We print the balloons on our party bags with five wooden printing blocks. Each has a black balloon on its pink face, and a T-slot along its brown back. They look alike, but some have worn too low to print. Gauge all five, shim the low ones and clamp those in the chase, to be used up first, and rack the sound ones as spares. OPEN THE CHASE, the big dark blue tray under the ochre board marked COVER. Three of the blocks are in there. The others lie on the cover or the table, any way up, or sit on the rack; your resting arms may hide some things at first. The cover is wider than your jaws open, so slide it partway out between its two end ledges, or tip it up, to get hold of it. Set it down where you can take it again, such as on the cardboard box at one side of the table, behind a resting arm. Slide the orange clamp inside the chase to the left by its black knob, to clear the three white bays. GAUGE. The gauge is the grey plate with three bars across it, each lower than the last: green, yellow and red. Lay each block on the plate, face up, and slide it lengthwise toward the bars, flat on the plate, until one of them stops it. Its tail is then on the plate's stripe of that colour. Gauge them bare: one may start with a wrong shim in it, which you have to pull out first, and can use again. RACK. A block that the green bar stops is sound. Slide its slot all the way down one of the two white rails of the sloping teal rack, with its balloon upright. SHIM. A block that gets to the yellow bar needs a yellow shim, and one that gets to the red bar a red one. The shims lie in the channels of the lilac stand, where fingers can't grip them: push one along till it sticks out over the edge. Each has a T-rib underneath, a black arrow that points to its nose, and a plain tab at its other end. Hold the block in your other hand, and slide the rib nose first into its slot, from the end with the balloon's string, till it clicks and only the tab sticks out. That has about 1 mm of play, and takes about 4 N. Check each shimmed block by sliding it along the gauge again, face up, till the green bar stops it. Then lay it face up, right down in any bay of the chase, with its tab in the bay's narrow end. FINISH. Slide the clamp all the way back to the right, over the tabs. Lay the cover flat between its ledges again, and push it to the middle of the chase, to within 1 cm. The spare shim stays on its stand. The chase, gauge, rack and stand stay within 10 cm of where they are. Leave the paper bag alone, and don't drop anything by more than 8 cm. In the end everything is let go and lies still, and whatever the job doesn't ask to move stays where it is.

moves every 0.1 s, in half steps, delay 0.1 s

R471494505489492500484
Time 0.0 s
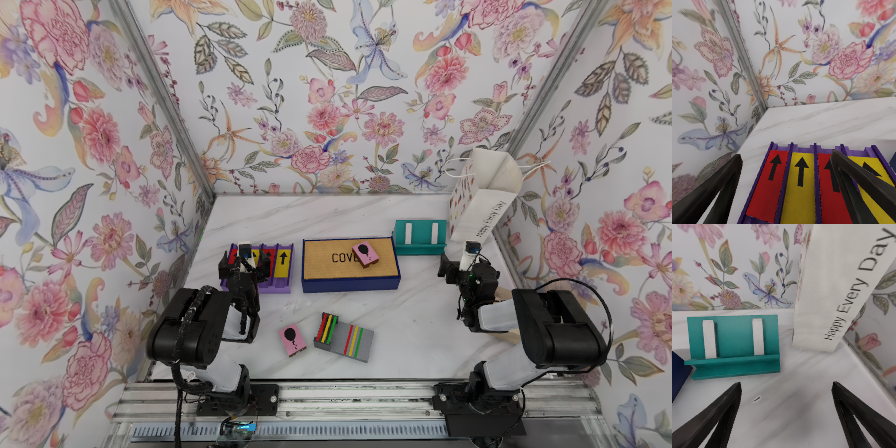C550 R593696380509533594600496492094 L426685373474507596595521524094

R444490511479486502484
R402476518463476504491
R376472522451470503500
R366490507436470501500
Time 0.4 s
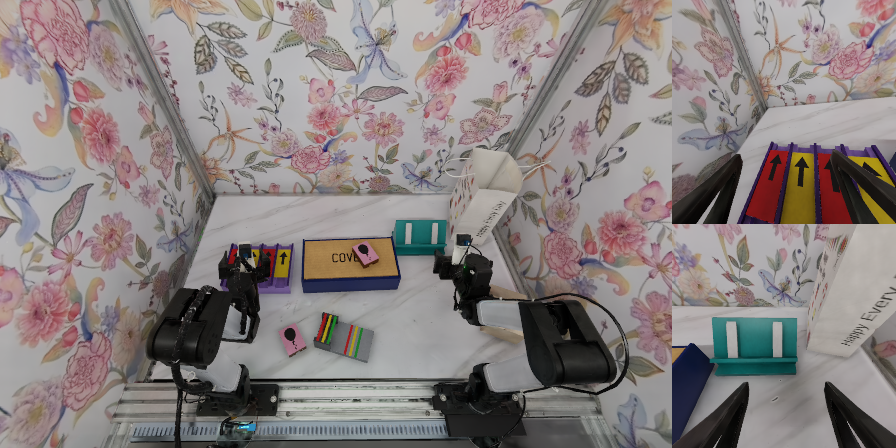C550 R582692384499540592600497502078 L426685373475507596595521524094

R366514489425470496500
R371528466419472491500
R375532458419474485500
R376532446418474479500
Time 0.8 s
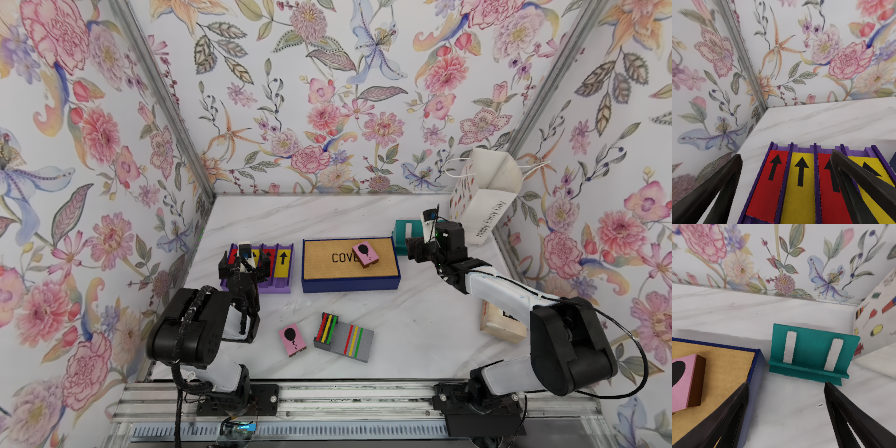C550 R556684388482561577597499523078 L426685373475507596595521524094

R377530439420472478500
R391528432425474475500
R404530428431476472500
R430530428441482473500
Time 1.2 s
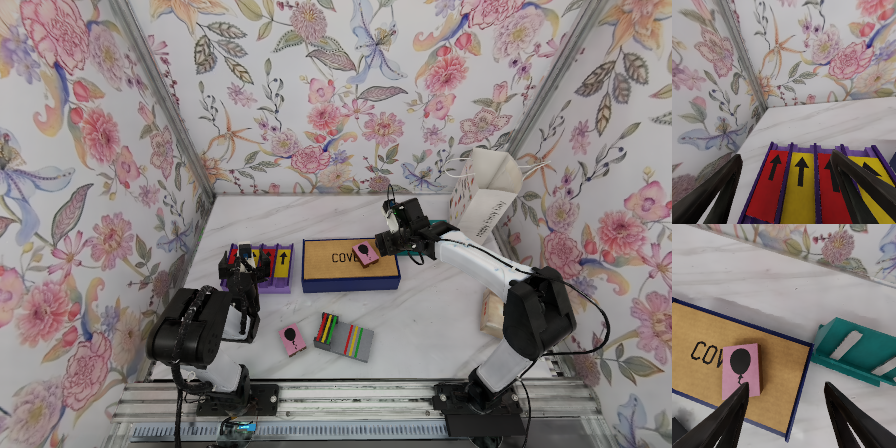C550 R533685384478583550592500540078 L426685373475507596595521524094

R451528433449486475500
R484522447462494482500
R503516462475500488500
R512510473484502494500
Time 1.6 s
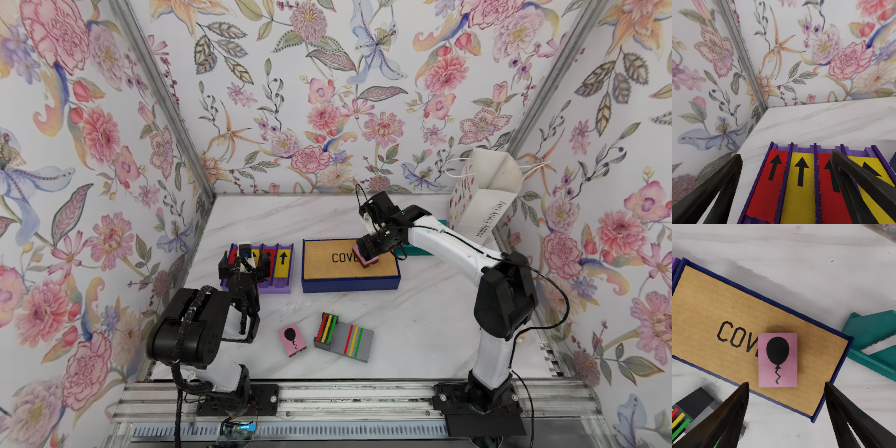C550 R523687378483593531588500547078 L426685373475507596595521524094

R508506483490502496500
R502504489491502498500
R501502490493502499500
R500500494
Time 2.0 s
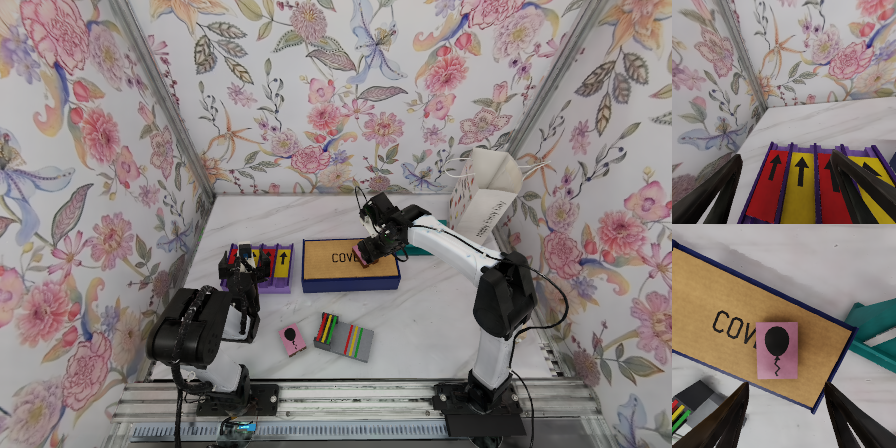C550 R525688375485595527588500547078 L426685373474507596595521524094

hold
hold
hold
hold
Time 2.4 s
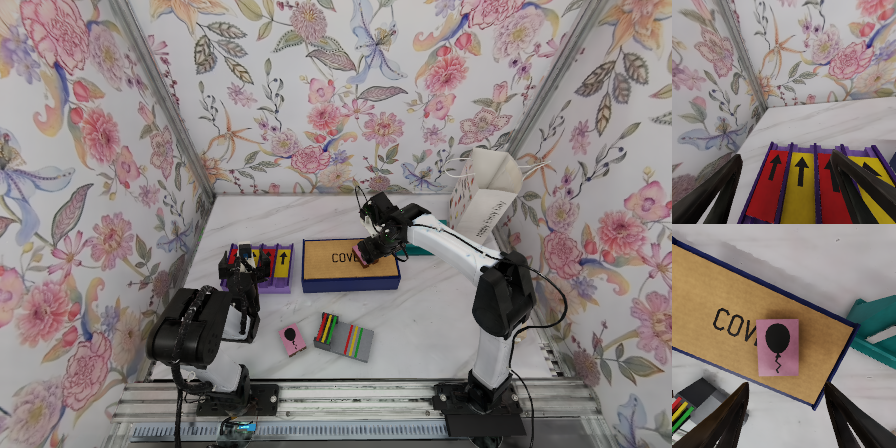C550 R525688375486596526589501546078 L426685373475507596595521524094

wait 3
R490516502
R482530499503498500500
R478548504
R479560508
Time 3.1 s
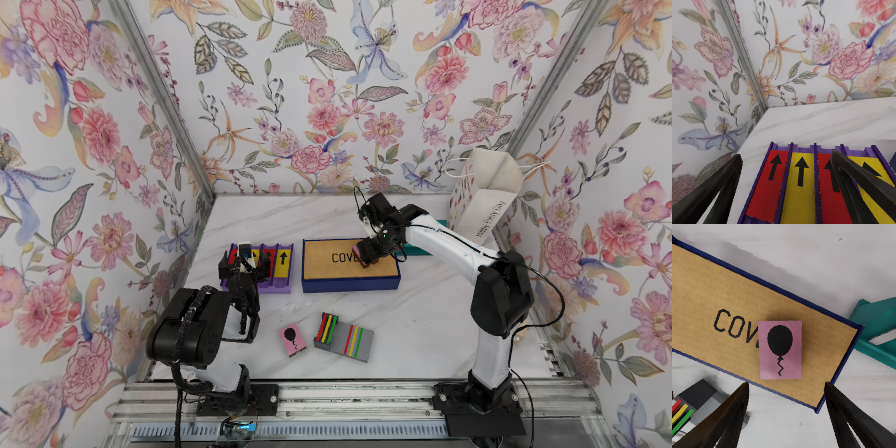C550 R523690375485596526588501547078 L426685373474507596595521524094

R486558512
R492548514
R496530510
R499518504
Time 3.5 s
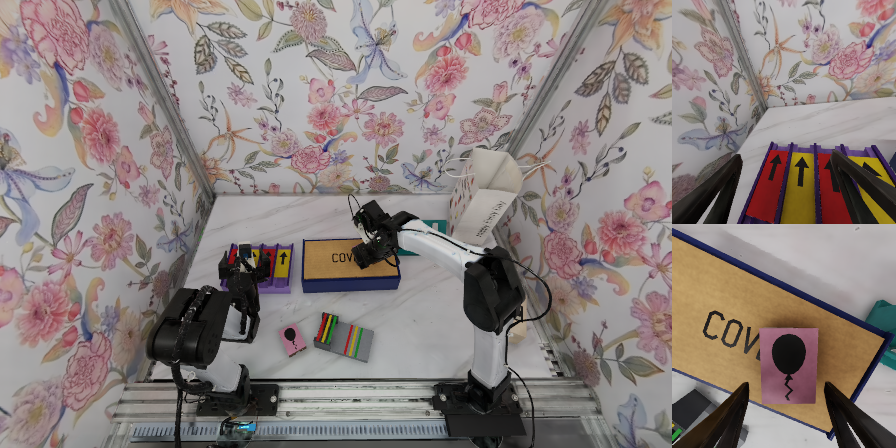C550 R521697376485596525588501547078 L426685373474507596595521524094

R501512501
R503514500
R504514498
R506514497
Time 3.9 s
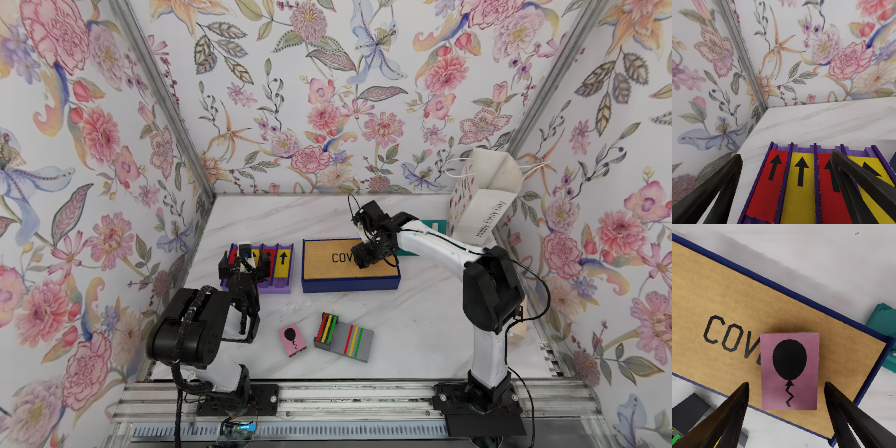C550 R520697377484595526588501547078 L426685373474507596595521524094

R504510498
R503504500
hold
hold
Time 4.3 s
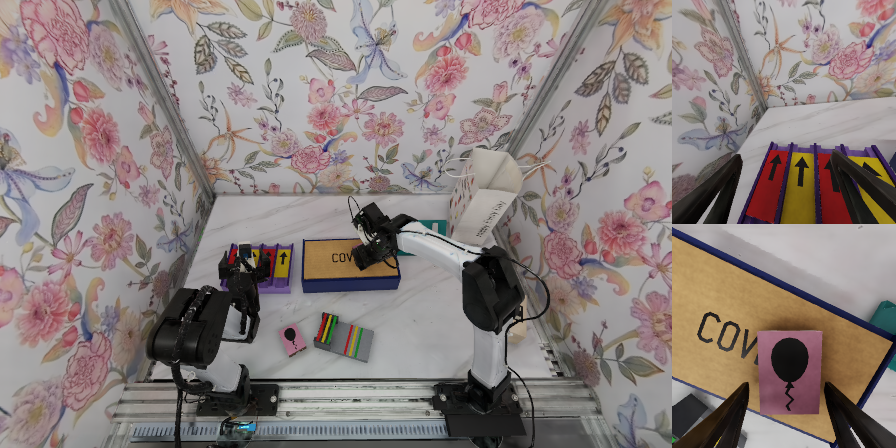C550 R520699376485595526588501547078 L426685373474507596595521524094

hold
hold
hold
R501498501500500500462
R500498500500500500462
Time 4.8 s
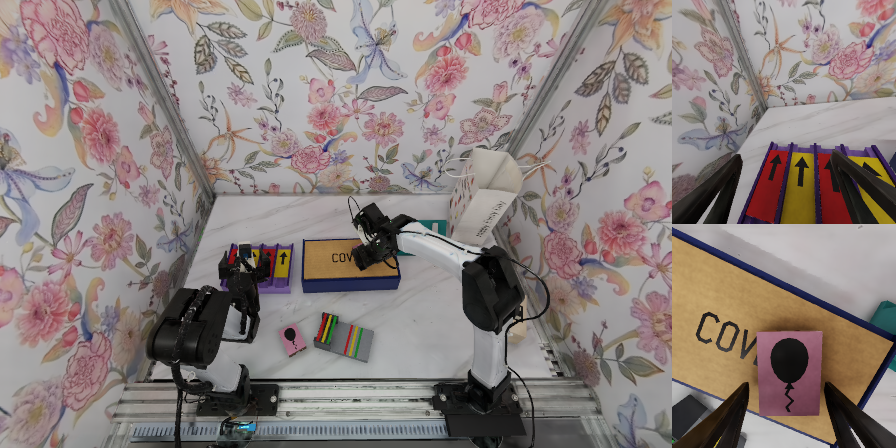C550 R521699376485595526588501547069 L426685373474507596595521524094

R500498500500500500480
R500498500500500500487
R500498500500500500487
R500498500500500500486
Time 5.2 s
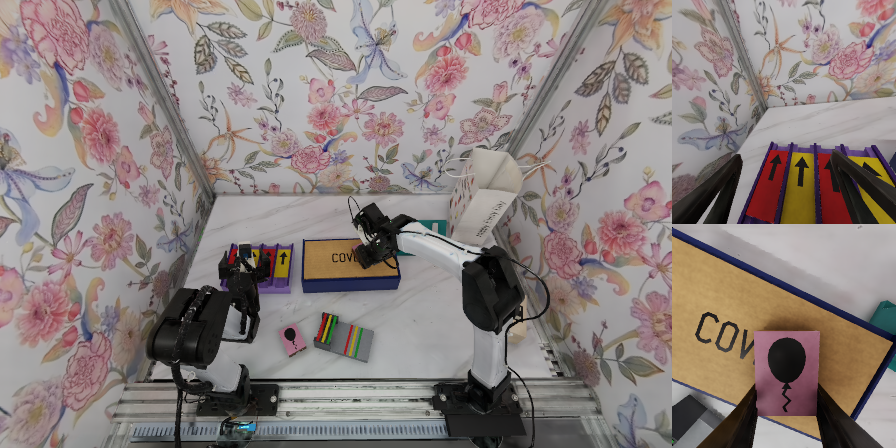C550 R521699376485595526588501547054 L426685373474507596595521524094

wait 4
R500476500
R500454500
R495436473500488500490
R489424449501478501490
R486446397501460501490
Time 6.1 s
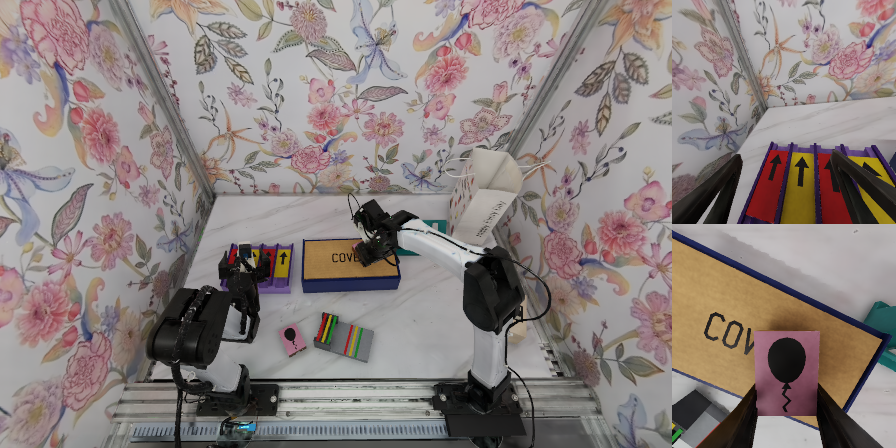C550 R521696375486596525588501548054 L426685373474507596595521524094

R479464361503444503490
R482490337501434501490
R475504338502430504490
R475514350502430507490
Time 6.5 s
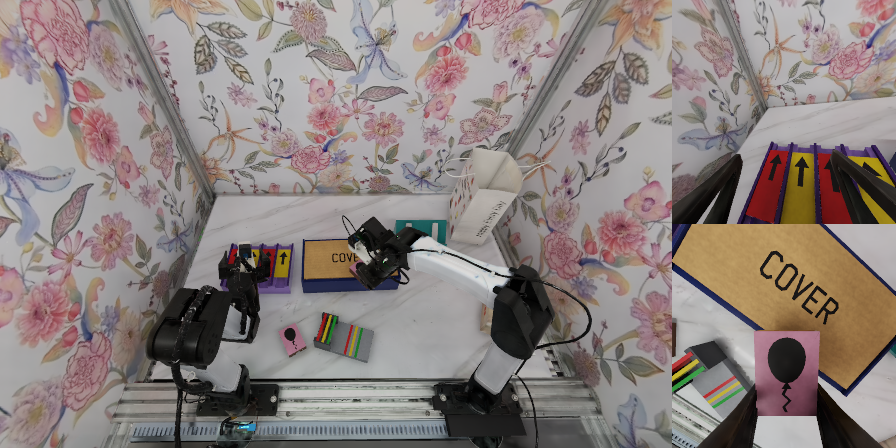C550 R520693352483597519573499568054 L426685373474507596595521524094

R477518354503430508490
R479524366503434511490
R481528379505438513490
R481526409503452514490
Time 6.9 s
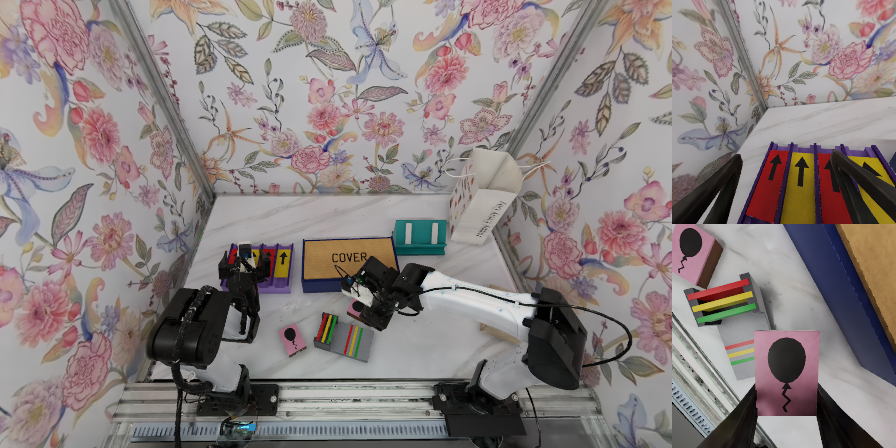C550 R519698327479597511546500589054 L426685373474507596595521524094

R482522431502462513490
R479506464502476513490
R480494484502484513490
R477498495503490511490
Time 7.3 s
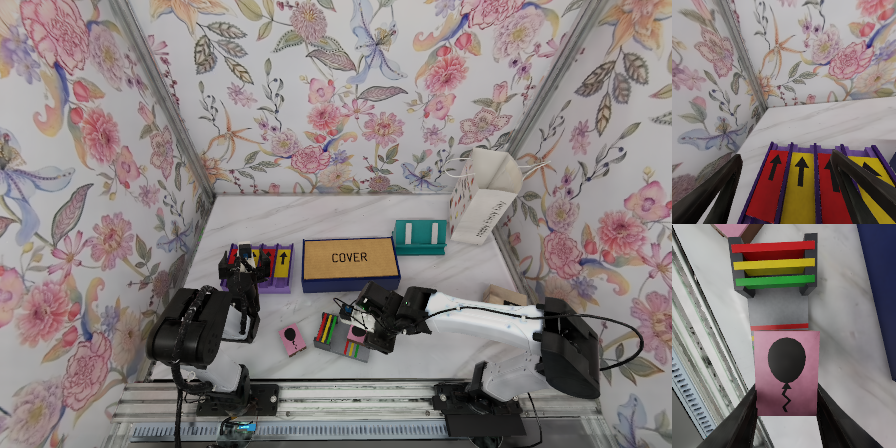C550 R519704316476597507531500595054 L426685373474507596595521524094

R477510498502492510490
R476524497502492510490
R474536498499492507490
R474538498500494506490
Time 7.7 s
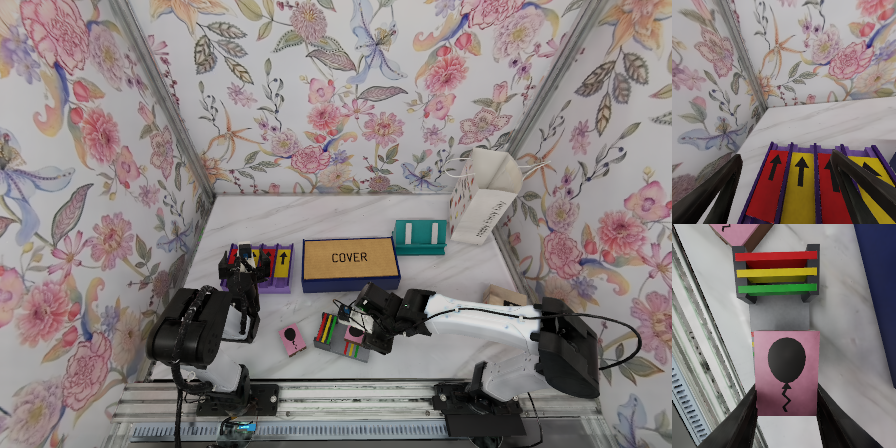C550 R517706317474596508530500595054 L426685373474507596595521524094

R476530500500494506490
R477514498500494508490
R482504499500494508490
R486502498500494506490
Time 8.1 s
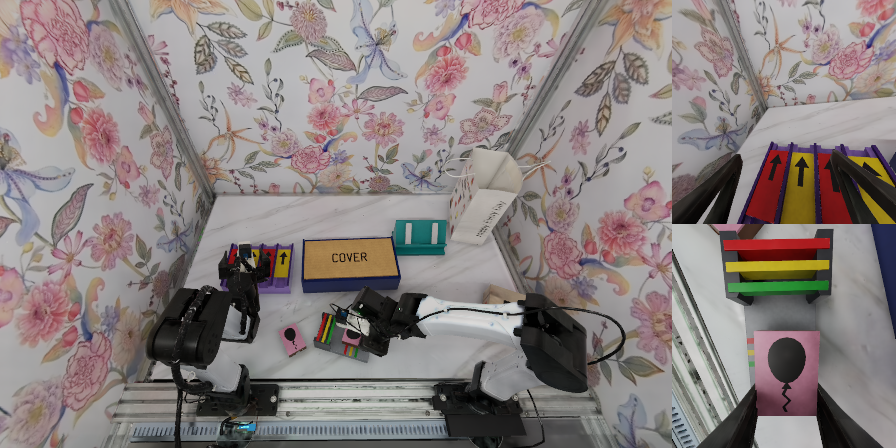C550 R515710317474596508529500596054 L426685373474507596595521524094

R491504495499494504490
R493504493497494503490
R493504493497494503490
R494504495
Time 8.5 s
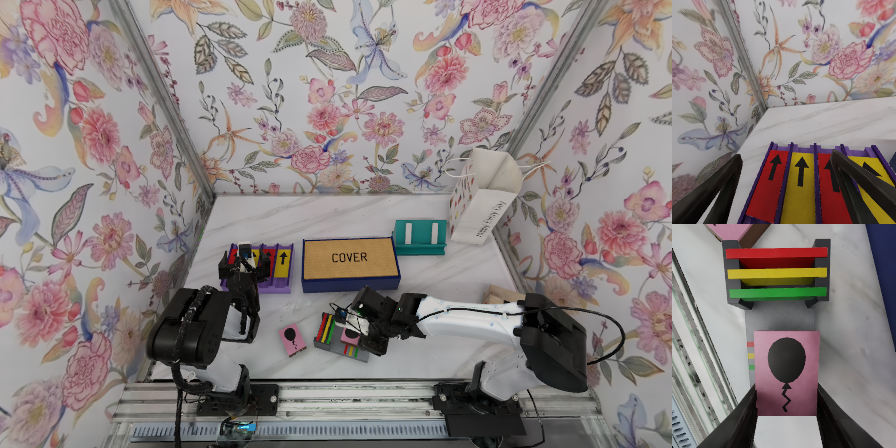C550 R515710317472596509529500596054 L426685373474507596595521524094

R496502496
R498500496
hold
hold
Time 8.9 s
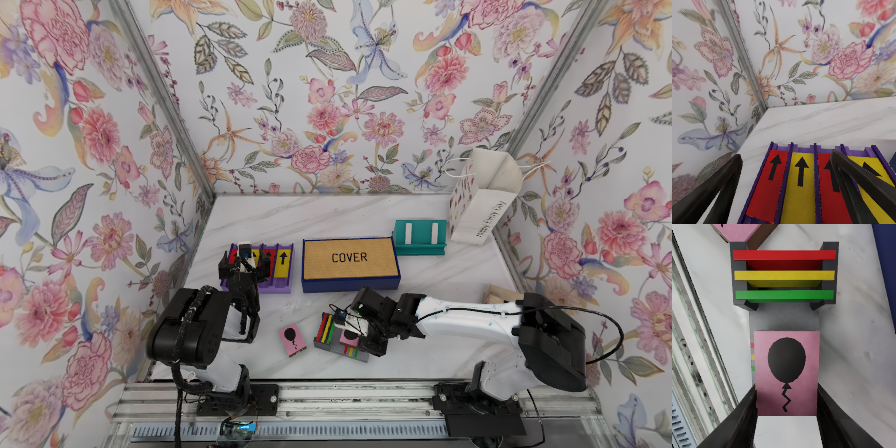C550 R514710317471595507527501596054 L426685373474507596595521524094

hold
hold
R494512500
R489526500501498499490
R489528500
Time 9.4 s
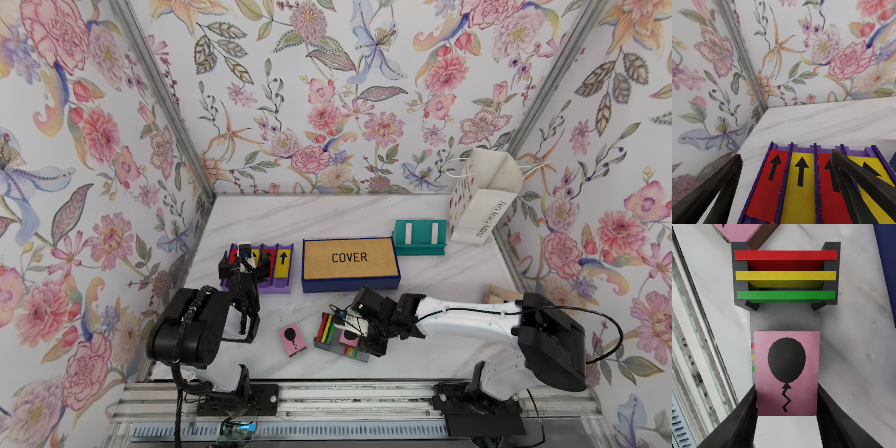C550 R514711317471595507526501596054 L426685373474507596595521524094

R490522502
R493508505
R497506503
R492506503
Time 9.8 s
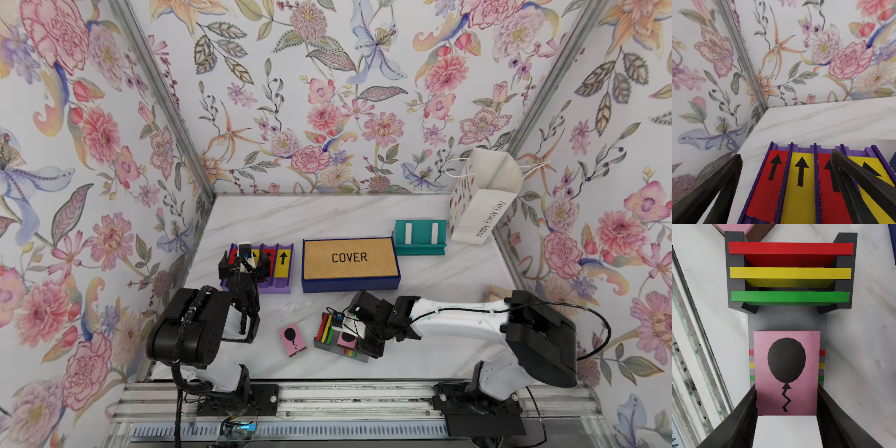C550 R512714317471596507526501597054 L426685373474507596595521524094

R486504503
R478504507
R471502508
R469502510
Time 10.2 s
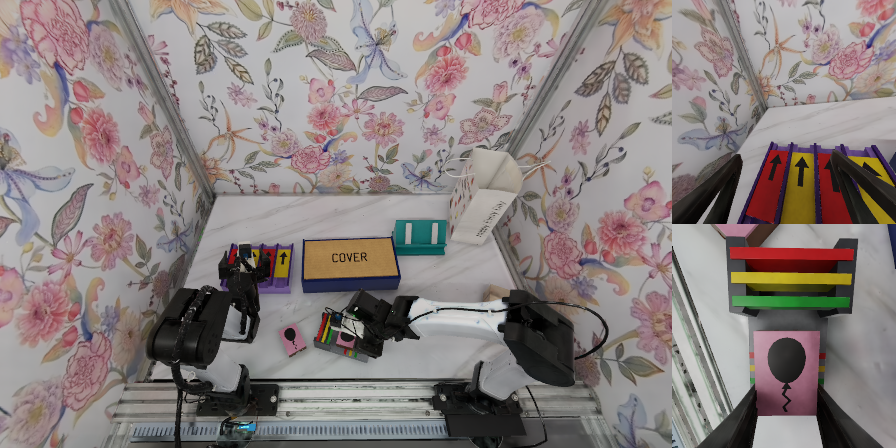C550 R511714317471596507525501597054 L426685373474507596595521524094

R475504510
R480504506
R483502506
R489502506
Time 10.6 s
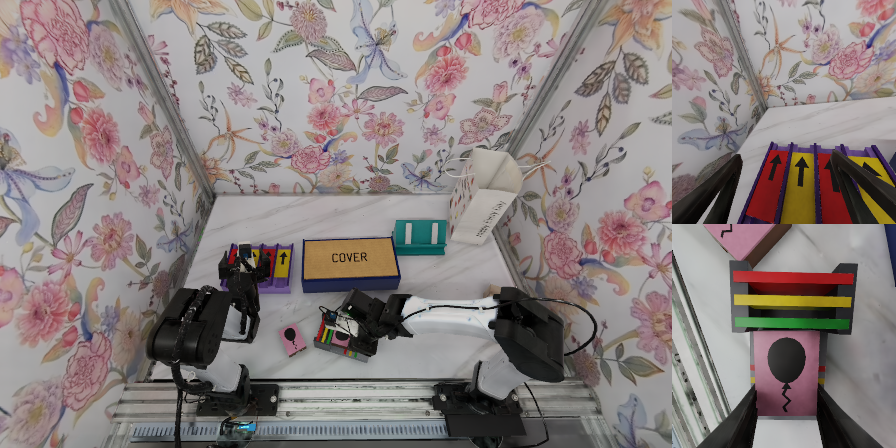C550 R508714318471595507524501597054 L426685373474507596595521524094

R490504505
R493504505
R493504505
R493504505
R493504505
R493504505
R493504505
R506502503
R517502499500504497490
R525502499
R532502497500506497490
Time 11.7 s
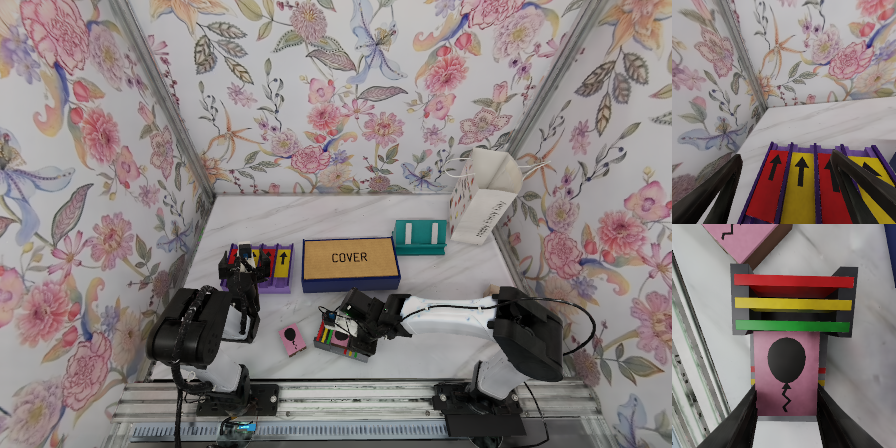C550 R508714318470595507524501597054 L426685373474507596595522524094

R537480496498504496490
R537456493498504493490
R548422522501514501490
R553394552509526511490
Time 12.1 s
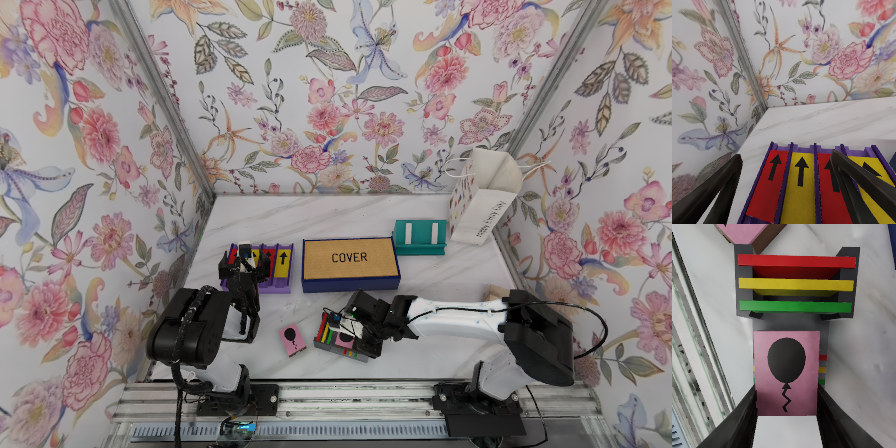C550 R512712316472596506525501597054 L426685373474507596595522524094

R563392596517542523490
R570406622522552529490
R582430635524556527490
R588448635525558529490
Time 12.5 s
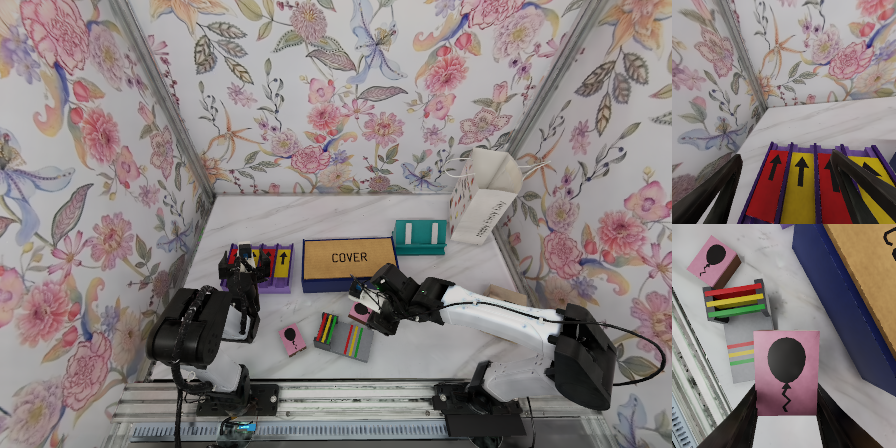C550 R522697331463591521546498589054 L426685373474507596595522524094

R589456636528556529490
R588454638534556531490
R588456641541556532490
R589460642544556532490
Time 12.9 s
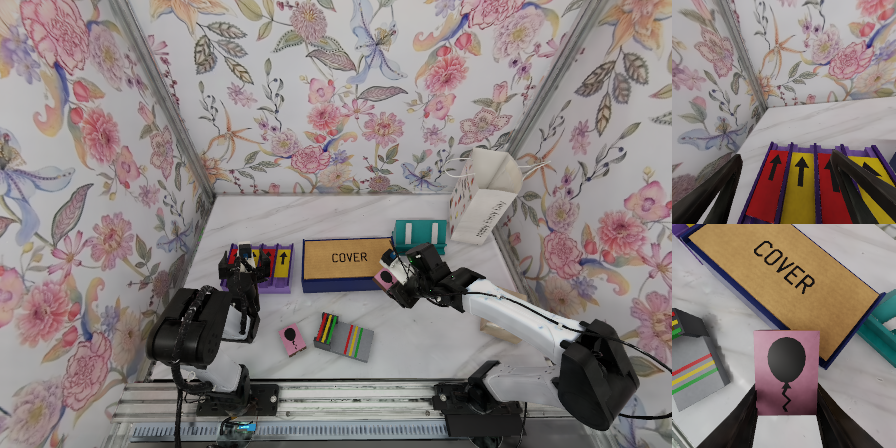C550 R539694352465584542572496569054 L426685373474507596595522524094

R595460642547556532490
R598456645551556530490
R605458643552558529490
R609456641555558526490
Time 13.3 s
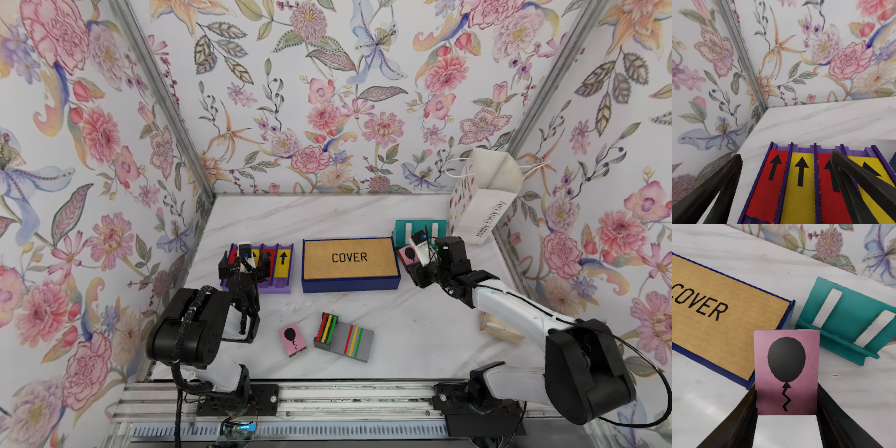C550 R557694372472571565590495544054 L426685373474507596595522524094

R612450633556556522490
R611444624557554520490
R595440601553546516490
R580440582547540514490
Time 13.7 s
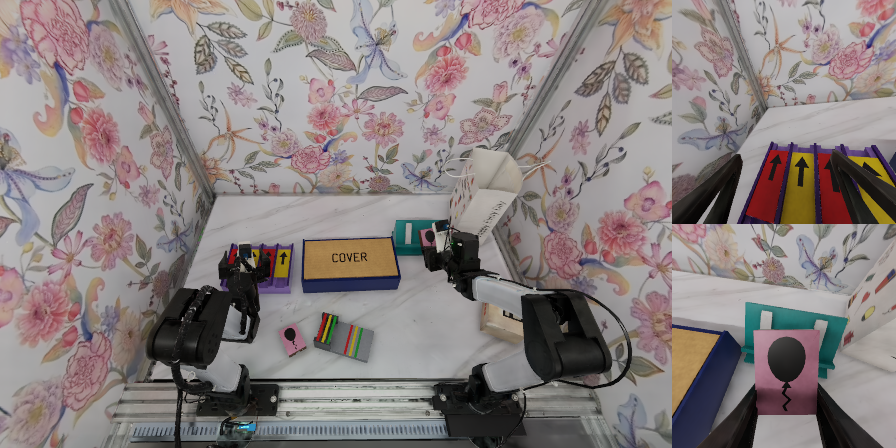C550 R573695389486557581598497519054 L426685373474507596595522524094

R550442555537528510490
R531446537529520507490
R521452525523514505490
R518460519517512505490
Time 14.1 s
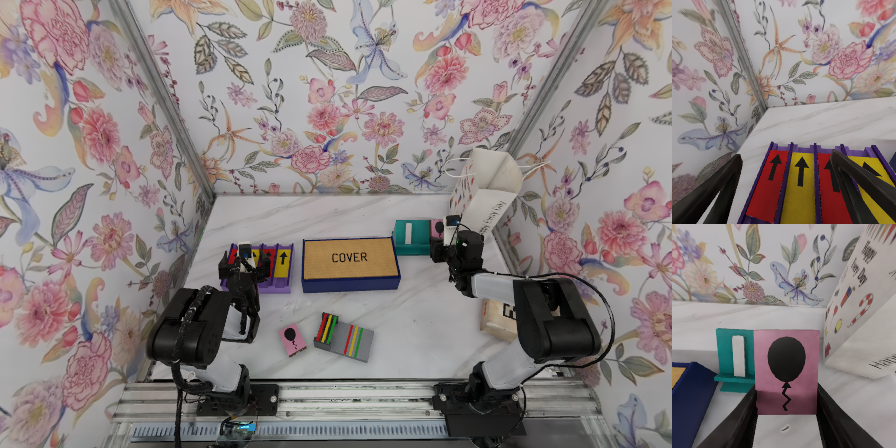C550 R579693396493547588600498508054 L426685373474507596595522524094

R515466516513510504490
R516470515513510504490
R513474512511508502490
R512478511509506502490
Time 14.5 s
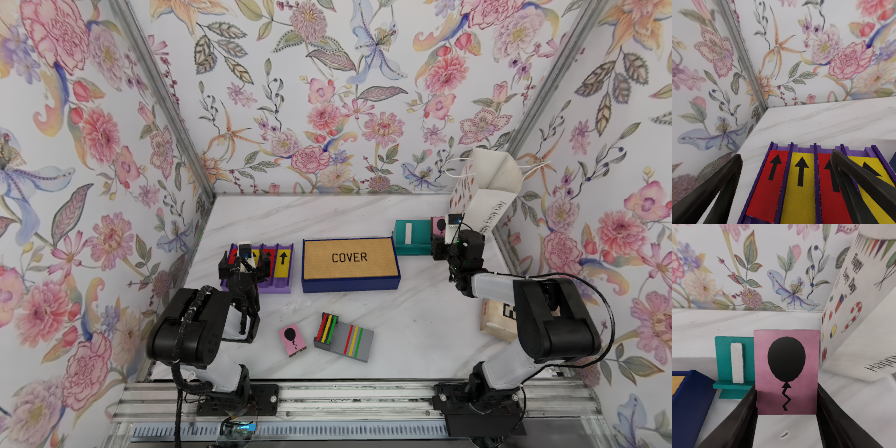C550 R581690397495543590600499506054 L426685373474507596595522524094

R506486508
R503490506
R499492504
R497496503
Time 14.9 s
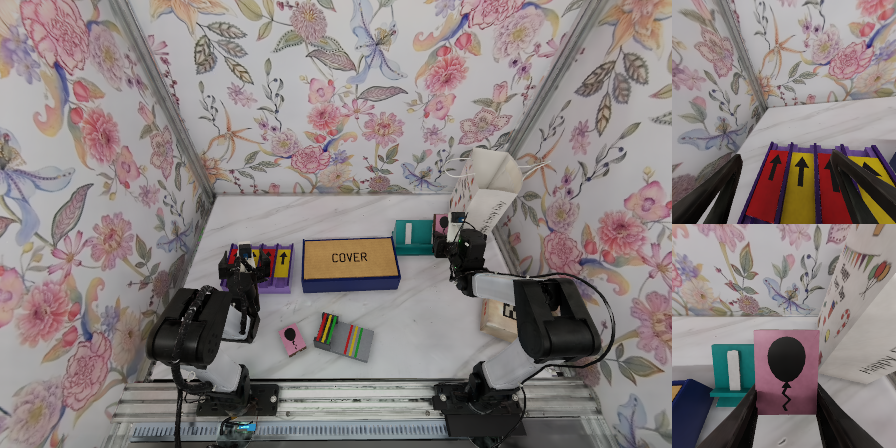C550 R582688398497541591600500503054 L426685373474507596595522524094

hold
hold
hold
R497500519501500499490
R497498538
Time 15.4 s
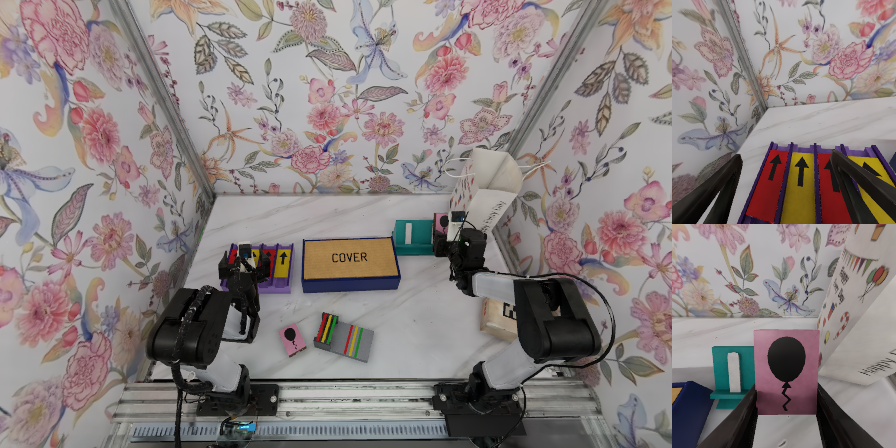C550 R582688398497540592600500503054 L426685373474507596595522524094

R497498565506500497490
R498498579508500497490
R496504570507500498490
R498510552
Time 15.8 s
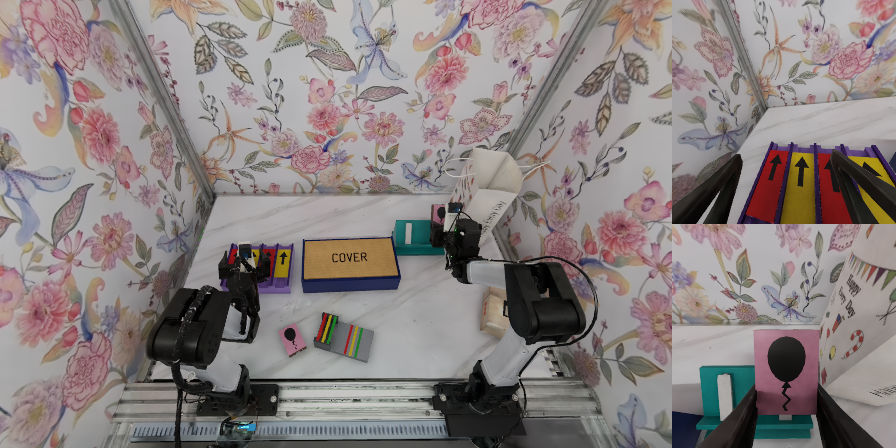C550 R582688409498538592600500503054 L426685373474507596595522524094

R498512531
R499512521
R499508513
R499504507
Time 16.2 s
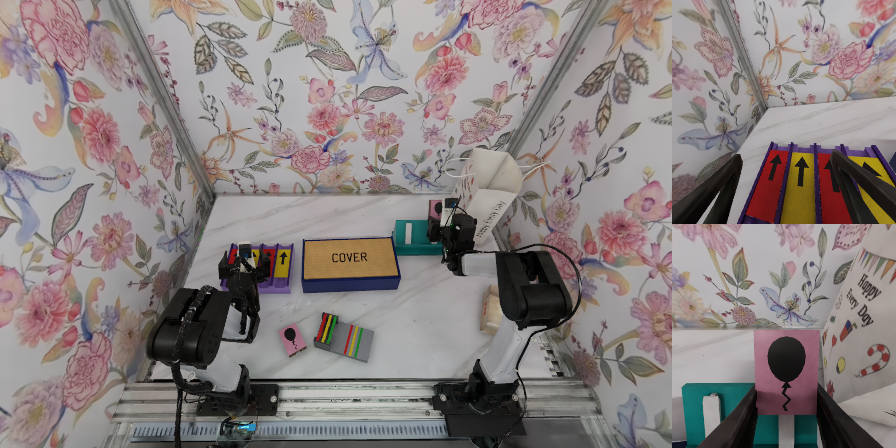C550 R581690414498537593600500502054 L426685373474507596595522524094

hold
hold
hold
hold
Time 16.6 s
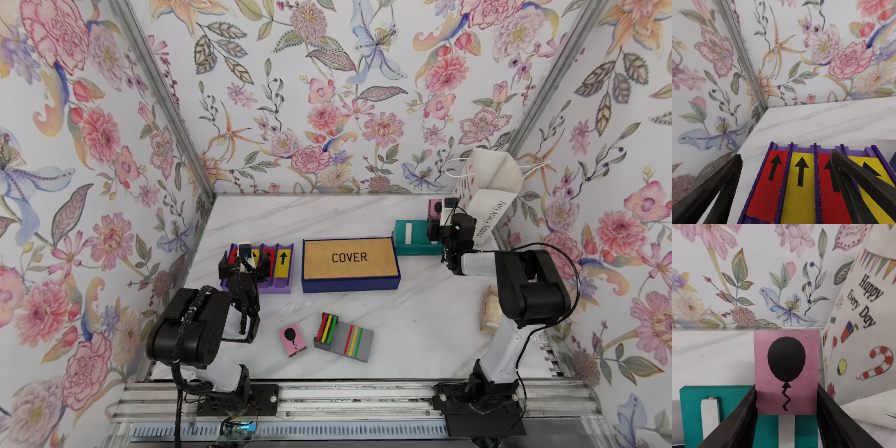C550 R581690415498537593600500502054 L426685373474507596595522524094

R497504500
hold
hold
hold
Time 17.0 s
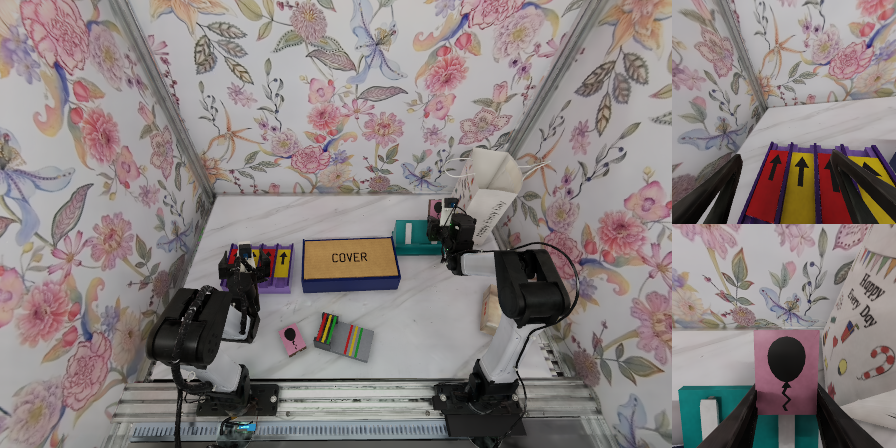C550 R581690415498536593600500502054 L426685373474507596595522524094

hold
R501506499
R503510500497500497490
R501510499
R501506499
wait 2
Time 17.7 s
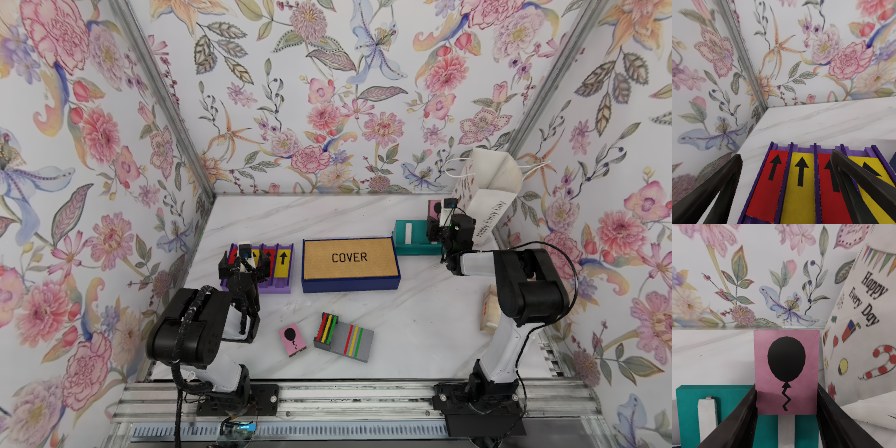C550 R581691415498537593600499503054 L426685373474507596595522524094

R500504500
R500506503
R500510506
R500512506
R502512504
R500508503
R500506503
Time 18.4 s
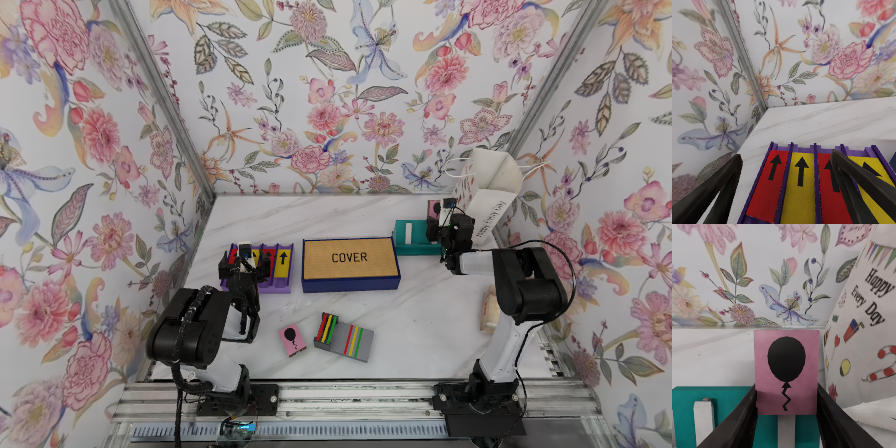C550 R581692416498537593600499503054 L426685373474507596595522524094

R500506503
R500508503
R501510501
R500512497496500502490
R500514494
R498520490493500502490
R494524486492500500490
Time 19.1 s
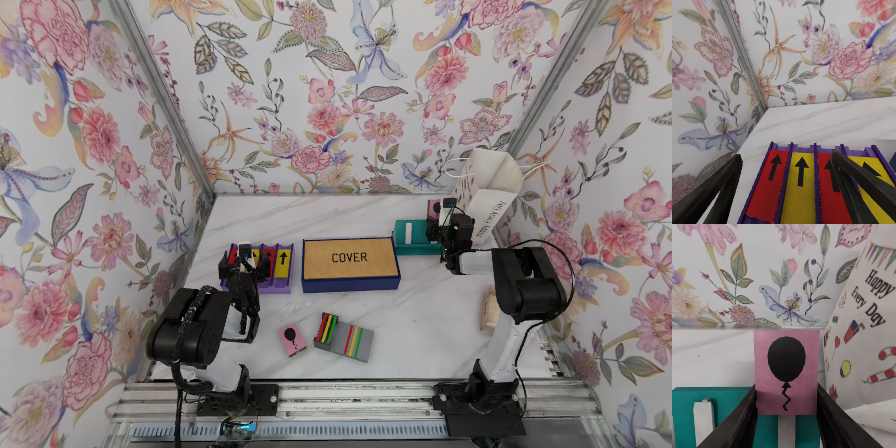C550 R581692416498537593600499503054 L426685373474507596595522524094

R499528483489500500490
R509534478487500502490
R510538474486500501490
R504542469486500501490
R503544467486500501490
R501544466486500501490
R500538470487500502490
R500536473487500502490
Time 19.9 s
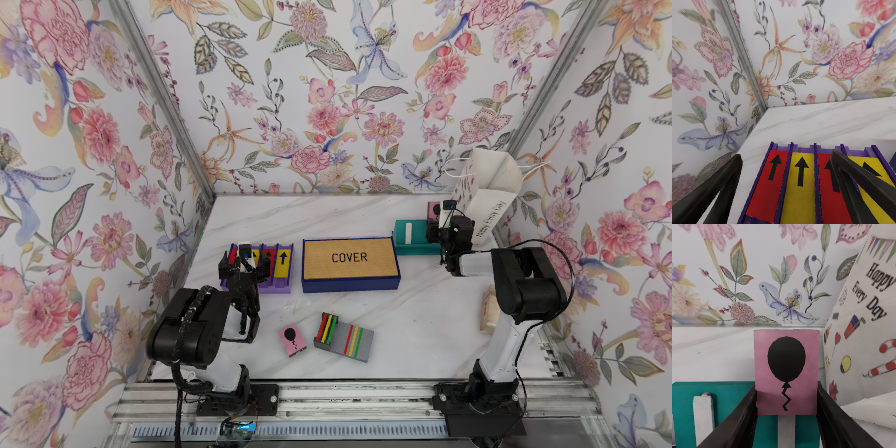C550 R581693415498537593600499503054 L426685373474507596595522524094

R500534476489500500490
R500532476489500500490
R500532476489500500490
R500530476489500500490
R499526480489500500490
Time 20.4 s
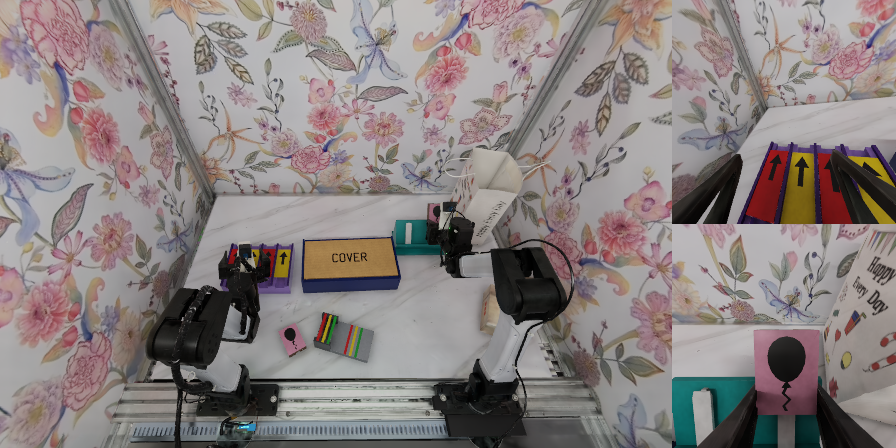C550 R581694414498538592600499503054 L426685373474507596595522524094

R501520484490500502490
R501514490492500500490
R500512492494500500490
R500508494
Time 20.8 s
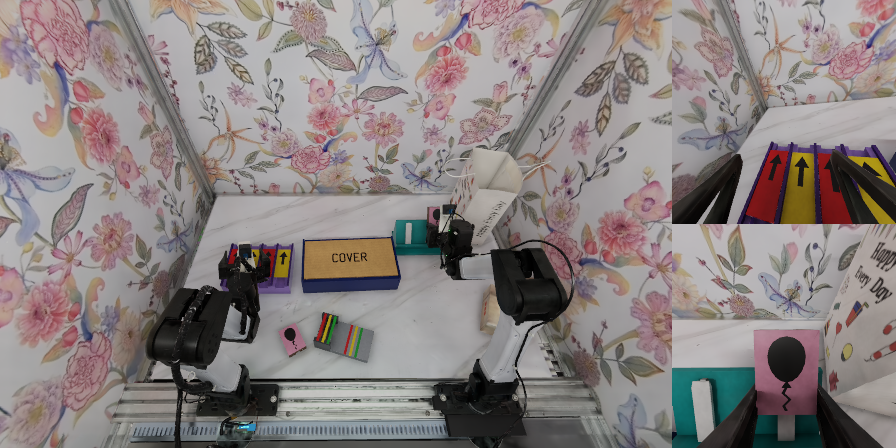C550 R581696413498540592600499503054 L426685373474507596595522524094

R500508494
R501508496
R502516489494500500490
R502526483
R503540470
R503550462
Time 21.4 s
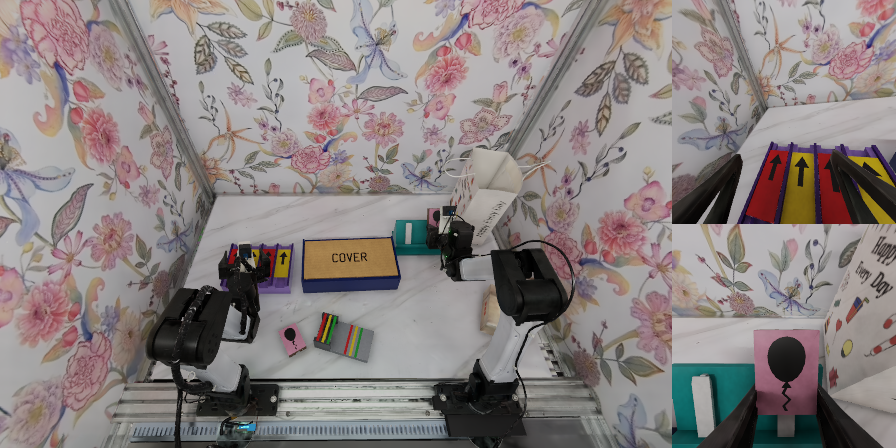C550 R582698411498541591600499503054 L426685373474507596595522524094

R503552464
R502550469
R501534482
R500522492506498503490
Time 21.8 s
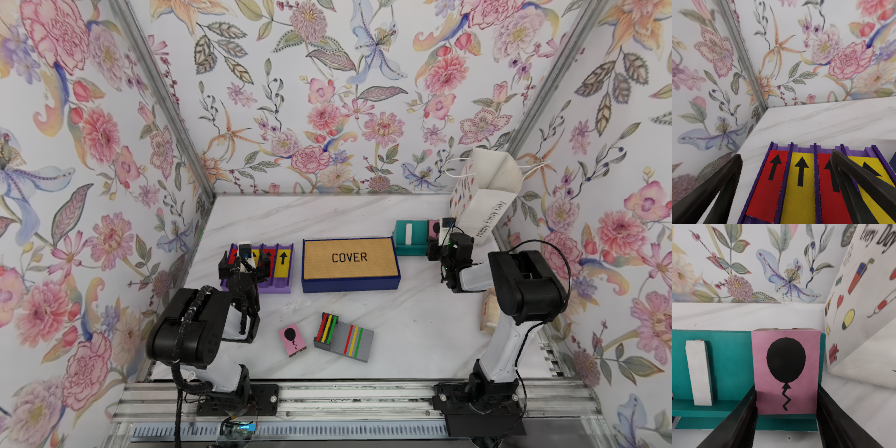C550 R582705404498544590600499503054 L426685373474507596595522524094

R500516497507498501490
R500512500507498501490
R500508503
R500508503
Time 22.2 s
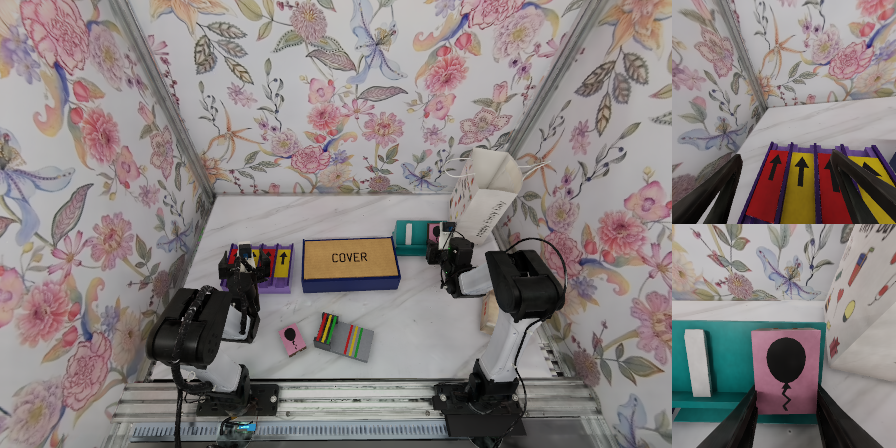C550 R582707403498543590600499503054 L426685373474507596595522524094

R503508503
R503508503
R500508503
R500508503
